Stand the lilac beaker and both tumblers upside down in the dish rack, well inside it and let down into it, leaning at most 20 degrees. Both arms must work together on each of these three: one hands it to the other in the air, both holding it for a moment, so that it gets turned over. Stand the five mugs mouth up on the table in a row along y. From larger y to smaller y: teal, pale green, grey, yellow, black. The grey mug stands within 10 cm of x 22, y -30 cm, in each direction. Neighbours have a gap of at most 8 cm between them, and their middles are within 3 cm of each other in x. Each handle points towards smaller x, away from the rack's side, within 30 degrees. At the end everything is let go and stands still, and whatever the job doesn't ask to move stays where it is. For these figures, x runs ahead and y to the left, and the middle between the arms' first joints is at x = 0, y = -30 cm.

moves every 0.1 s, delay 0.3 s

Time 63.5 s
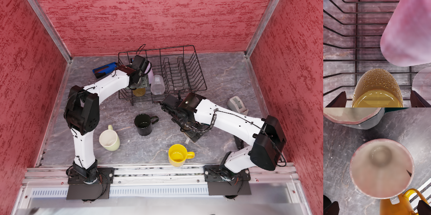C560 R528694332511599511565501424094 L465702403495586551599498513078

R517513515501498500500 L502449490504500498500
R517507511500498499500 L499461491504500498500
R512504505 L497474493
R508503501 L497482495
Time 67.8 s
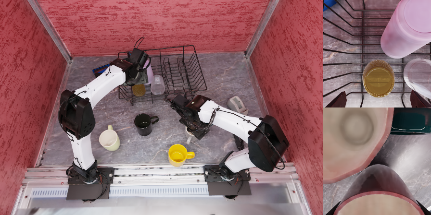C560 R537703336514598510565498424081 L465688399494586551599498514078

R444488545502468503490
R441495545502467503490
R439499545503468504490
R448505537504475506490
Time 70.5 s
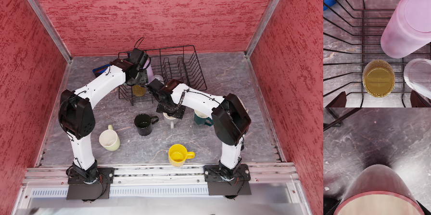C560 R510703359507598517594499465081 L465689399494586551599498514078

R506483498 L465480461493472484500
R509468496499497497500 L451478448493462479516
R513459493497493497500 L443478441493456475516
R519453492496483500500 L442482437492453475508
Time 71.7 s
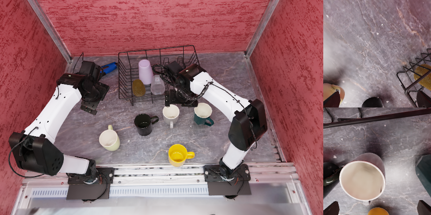C560 R519686359489599509599510506094 L425682361495595530534473590093

R539494495525448511500 L498498485498495494500
R537496495527451509500 L504498489498498496500
R536497494529454507500 L504498490498499496500
R531498495528461505500 L503498491498499497500
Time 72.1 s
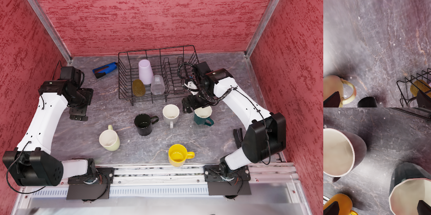C560 R534687357475596509586518548094 L415681353497596527510473596093

R528499495526467503500 L503498491499500497500
R519502495519477502500 L502497492
R512506494512486501500 L501498494
R504504494507491501500 L500499497
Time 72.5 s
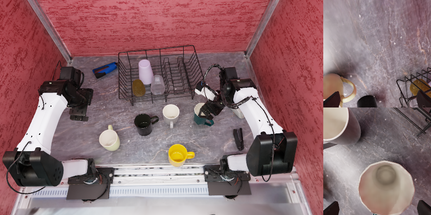C560 R548688355462590519562510578094 L416682353498596527509473596093

R501500494505494501500
R500497496504497501500
R500497495503498501500
R500497494
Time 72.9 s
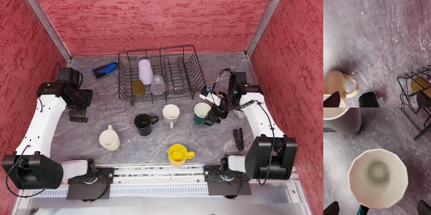C560 R552690355458588523551502586094 L416681351500596527508473596093

R500498494
R500498494
R500499496
R500500497
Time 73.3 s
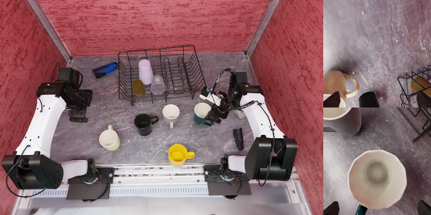C560 R552690355458587525550500587094 L416681351500596527508473596093

R500501498
hold
hold
R501508502
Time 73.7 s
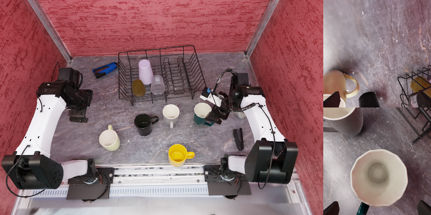C560 R552689354457587525549499587094 L416681351500596527508473596093

R502514505501501500500
R498523510
R493527516503502499500
R486524520503502500500
R482519521502502500500
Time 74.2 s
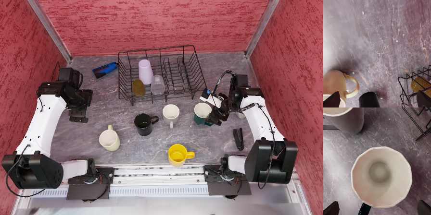C560 R552692353457587524549500587094 L416681351500596526508474596093

R483511519
R486506515501502498500
R493504511500502498500
R498504508500503497500
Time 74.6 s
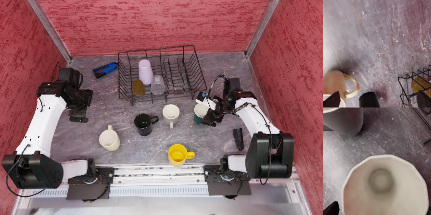C560 R547699355455586524548501588094 L416681351500596526508474596093

R501503507500503497491
R501501507500502497491
R502501506500502497495
R501502505500502497500
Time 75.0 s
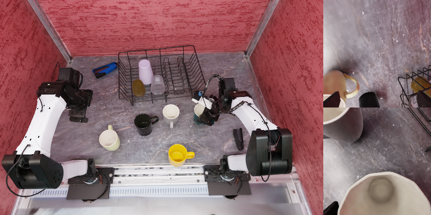C560 R544700357455586524548501588092 L416681351500596526508474596093

R501501504
R501500504
R501499503500501499481
R501498503501500500481
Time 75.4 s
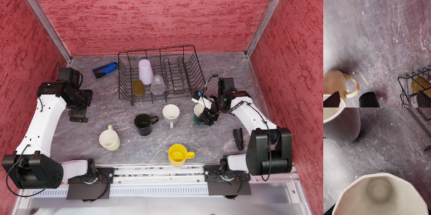C560 R544701358456586524549500587086 L416681351500596526508474596093

R500498502501500500485
R500498501501500500485
R500498501501500500485
R500498501
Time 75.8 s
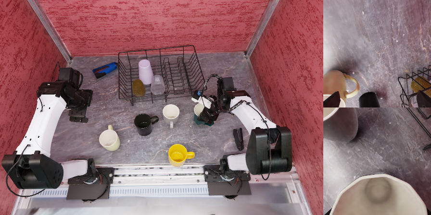C560 R545701358458587525550500587083 L416681351500596526508474596093

R500498501
R500498501
R500498501
R500498501
hold
hold
R500498501
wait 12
R499486497499499501490
R500474494497499501490
R500453492496500500490
R501441489495501500490
R495437491495505500490
R489441493495509500490
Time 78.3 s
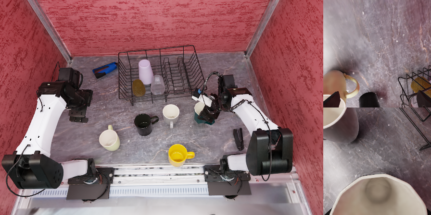C560 R545695359458587525550500586083 L416681351500596526508474596093

R470460498496515501490
R455477503497520502490
R439494504496524503490
R431498509498527503490
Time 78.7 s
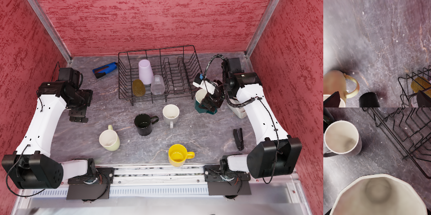C560 R542672360458586530553496585083 L416681351500596526508474596093

R424498515501529504490
R420499520502530504490
R418500520503530504490
R418498520505530505490
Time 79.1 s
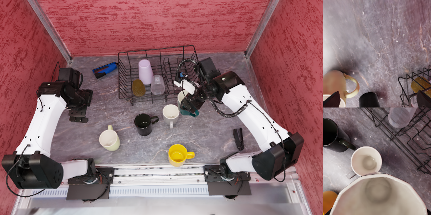C560 R520669355462588530561500579083 L416681351500596526508474596093

R418497518506528506490
R420498516506527506490
R425498515506526507490
R430500513505524506490
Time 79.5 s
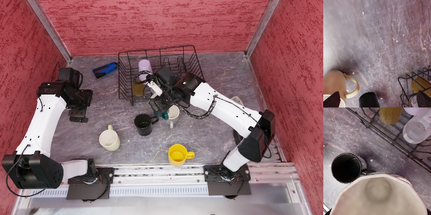C560 R492670354468588534574501567083 L416681351500596526508474596093

R441502512505520506490
R448502513506517506490
R466516515505512504490
R477528516505509503490
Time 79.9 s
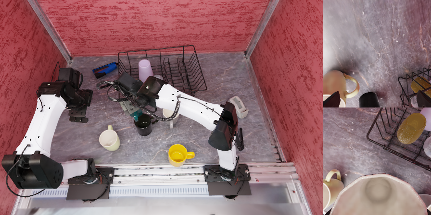C560 R465669354469585541584505553083 L416681351500596526508474596093

R489546516504507499490
R491558516503505497490
R493561515503504495490
R493558515502504495490
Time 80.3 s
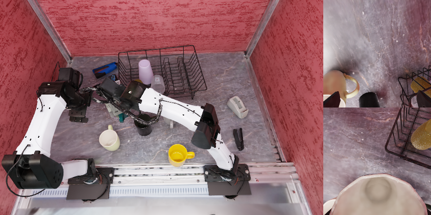C560 R453673354468584544588508547083 L416681351500596526508474596093

R494548514503504496490
R495540514503504497490
R497530513504504498490
R498524512504503498490
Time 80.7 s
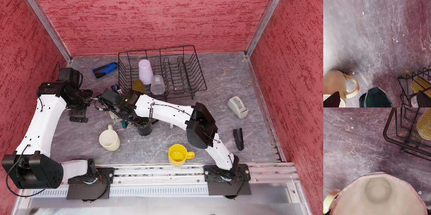C560 R453690354475587541589504546083 L416681351500596526508474596093

R500520511504503498490
R502518511504503498490
R503517510504503498490
R503516510504503498490
